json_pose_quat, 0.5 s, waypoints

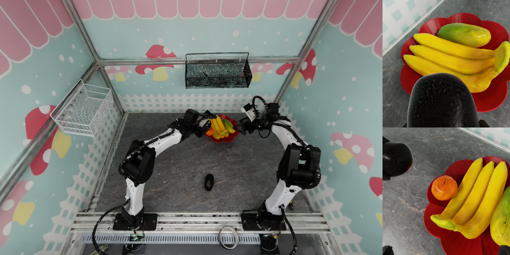R 453 -230 204, 44 72 -53, 75 -62 -24, 84. L 464 -39 173, 57 -58 -58, -77 -62 -15, 47. Camera -131 36 890, 63 0 -77, 0 -100 0
{"right": {"position": [0.453, -0.230, 0.204], "rotation": [0.294, -0.816, -0.319, -0.383], "gripper": 0.084}, "left": {"position": [0.464, -0.039, 0.173], "rotation": [0.136, 0.785, -0.416, 0.438], "gripper": 0.047}}

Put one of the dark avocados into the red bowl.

{"right": {"gripper": 0.085}, "left": {"position": [0.557, -0.099, 0.164], "rotation": [0.080, 0.787, -0.355, 0.499], "gripper": 0.004}}
